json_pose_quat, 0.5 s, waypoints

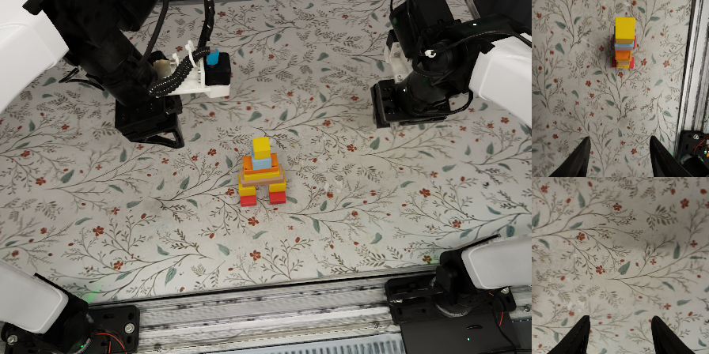R 279 -247 138, 32 1 -95, 3 -100 0, 55. L 231 105 230, 1 -31 -95, -100 -4 0, 55. Camera -114 11 708, 46 -5 -88, -10 -100 0
{"right": {"position": [0.279, -0.247, 0.138], "rotation": [0.002, -0.987, -0.017, -0.160], "gripper": 0.055}, "left": {"position": [0.231, 0.105, 0.230], "rotation": [0.110, 0.714, -0.683, 0.112], "gripper": 0.055}}

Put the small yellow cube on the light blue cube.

{"right": {"rotation": [0.002, -0.987, -0.018, -0.161]}, "left": {"position": [0.233, 0.129, 0.214], "rotation": [0.118, 0.707, -0.688, 0.117], "gripper": 0.056}}
